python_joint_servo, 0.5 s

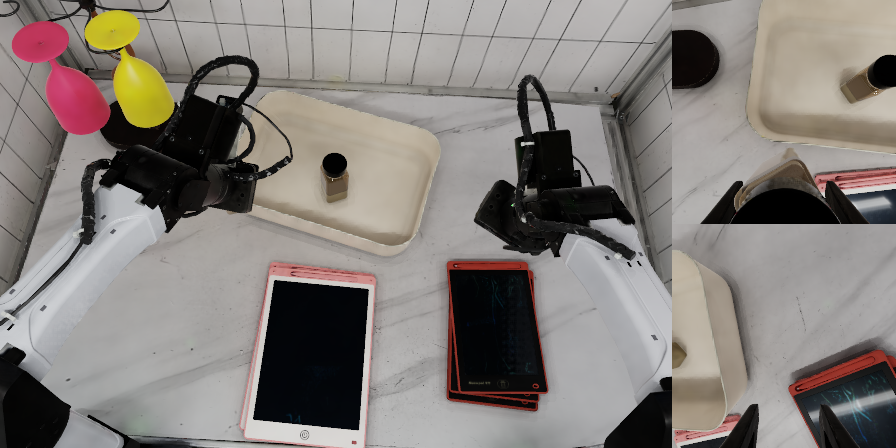R joints 9 92 75 -48 0 38, 378 -243 154, 40 7 -91, -43 -87 -26, 40. L joints -23 96 86 -50 -9 -13, 397 165 198, 52 -6 -85, -15 -99 -2, 53. Camera 14 -3 877, 43 1 -90, 5 -100 1
right.servo_j([0.158, 1.611, 1.312, -0.845, -0.001, 0.664])
right.gripper.move(0.040)
left.servo_j([-0.394, 1.672, 1.492, -0.865, -0.161, -0.224])
left.gripper.move(0.053)

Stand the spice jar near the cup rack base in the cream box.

left.servo_j([-0.401, 1.908, 1.779, -0.861, -0.106, -0.148])
left.gripper.move(0.012)
